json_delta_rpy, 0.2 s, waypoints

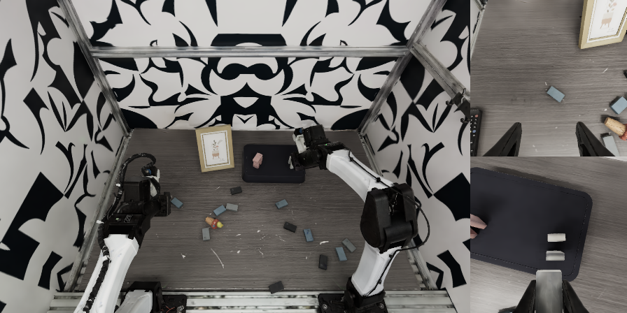R 470 -189 126, 51 12 -85, 23 -97 0, 23. L 289 301 172, 70 -1 -71, -2 -100 0, 55. Camera -112 65 900, 62 -1 -79, -1 -100 1

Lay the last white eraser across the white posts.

{"right": {"position": {"x": 8.8, "y": -0.2, "z": 0.5}, "rotation": {"roll": -0.2, "pitch": 0.0, "yaw": -0.2}, "grip": 0.14}}
